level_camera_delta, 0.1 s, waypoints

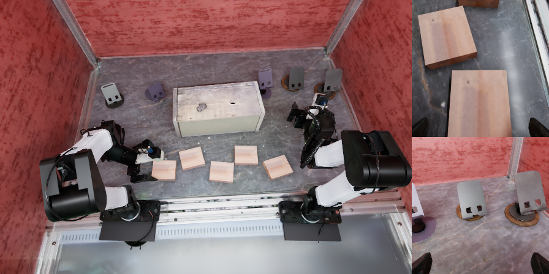R 376 735 502, 17 23 96, 98 1 -18, 95. L -190 789 290, 67 74 -2, -3 0 -100, 95. Camera 845, -1 89 46, 100 1 0

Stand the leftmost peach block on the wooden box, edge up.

R500500500 L500501503500499500500
